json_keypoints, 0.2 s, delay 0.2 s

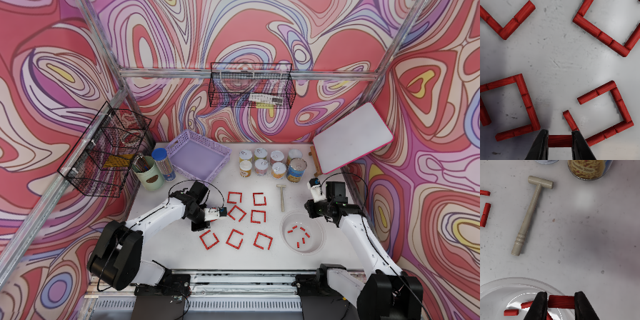R 279 -287 116, 52 16 -84, 23 -97 -5, 21. L 219 152 58, 2 -29 -96, -99 -14 2, 21. Camera -101 17 896, 63 0 -78, 0 -100 1
{"right": {"points": [217.4, -307.0, 216.9, 274.7, -267.2, 117.1, 284.2, -307.5, 115.1]}, "left": {"points": [216.2, 187.0, 172.4, 198.5, 148.8, 58.2, 239.3, 154.6, 57.4]}}

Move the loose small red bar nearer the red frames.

{"right": {"points": [255.4, -342.9, 204.3, 329.8, -293.4, 123.5, 338.4, -311.5, 122.9]}, "left": {"points": [216.8, 245.7, 161.9, 213.8, 179.9, 61.1, 233.7, 182.0, 61.2]}}
